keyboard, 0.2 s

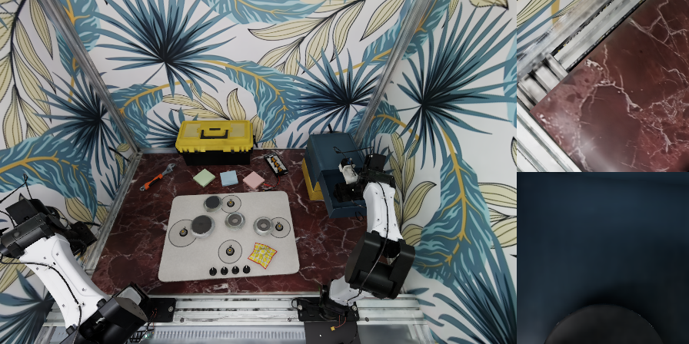R 327 714 469, -8 89 46, 98 -1 19, 60. L -513 660 245, -28 93 26, 68 0 73, 51. Camera 888, 1 78 62, 100 -1 0

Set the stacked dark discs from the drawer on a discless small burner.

R> r3 x5
